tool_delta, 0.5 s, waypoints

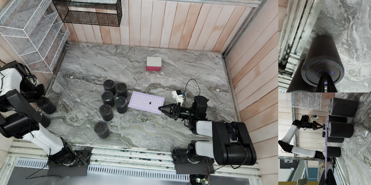R 117 747 331, -97 9 24, 11 99 8, 1. L -492 762 378, 2 100 -3, 92 -1 40, 5. Camera 871, 1 87 49, 100 -1 0

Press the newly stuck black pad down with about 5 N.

R500500500500500500499 L503499503500502500515
